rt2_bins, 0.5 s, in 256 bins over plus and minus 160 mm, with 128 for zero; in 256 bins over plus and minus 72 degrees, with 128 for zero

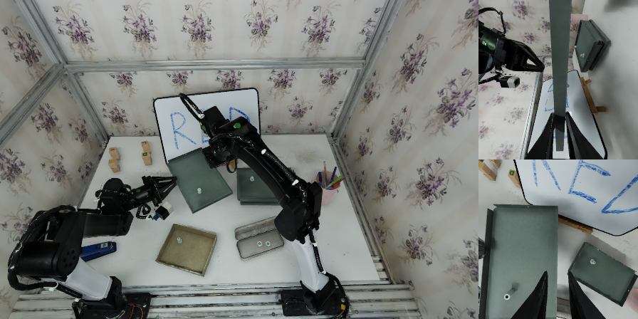R 387 -4 241, 42 24 -88, 51 -86 1, 26. L 339 142 187, 49 -87 -1, -2 0 -100, 13. Camera -146 -66 863, 65 -2 -76, -2 -100 0

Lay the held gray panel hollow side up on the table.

0 126 134 120 129 128 129 182 128 128 127 128 128 128 255
